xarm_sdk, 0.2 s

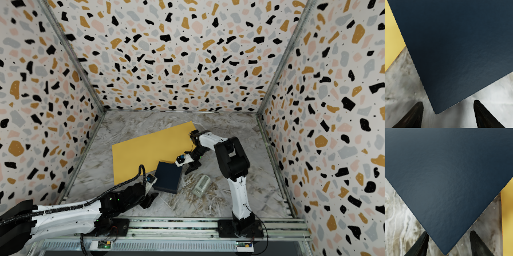R 276 -37 34, -41 58 -70, 83 56 -1, 50. L 157 118 33, 55 -42 -72, -61 -80 0, 62. Camera -125 -69 879, 63 -1 -77, 0 -100 2
right.set_servo_cartesian([275.9, -37.4, 34.4, -178.8, -45.3, 123.2])
right.set_gripper_position(457)
left.set_servo_cartesian([157.2, 118.3, 32.9, 179.7, -43.9, -37.1])
left.set_gripper_position(564)

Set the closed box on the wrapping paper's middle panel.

right.set_servo_cartesian([275.8, -38.9, 34.0, -178.4, -44.8, 123.1])
right.set_gripper_position(453)
left.set_servo_cartesian([157.5, 118.6, 33.0, 179.9, -43.9, -37.1])
left.set_gripper_position(561)
